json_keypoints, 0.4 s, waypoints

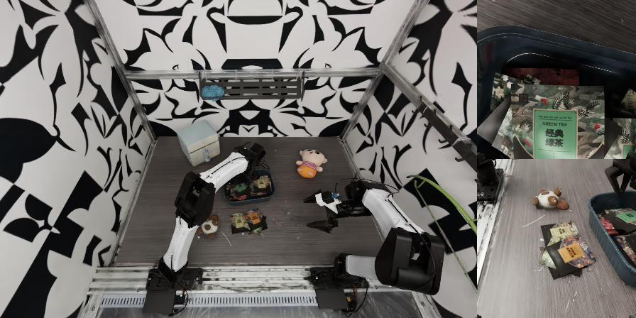R 183 -189 185, 7 91 -40, 100 -8 0, 86. L 377 56 93, 22 11 -97, 39 -92 -2, 86. Camera -124 71 883, 63 -1 -78, -1 -100 0
{"right": {"points": [174.7, -298.1, 232.7, 130.4, -184.2, 184.7, 236.5, -192.8, 184.5]}, "left": {"points": [350.4, 42.3, 209.2, 397.4, 7.0, 91.8, 356.0, 105.1, 94.1]}}

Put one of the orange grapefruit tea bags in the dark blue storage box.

{"right": {"points": [174.6, -298.1, 232.9, 129.6, -184.1, 184.9, 237.0, -192.9, 184.4]}, "left": {"points": [266.1, 7.2, 253.0, 302.6, -35.3, 134.0, 269.4, 67.2, 136.0]}}
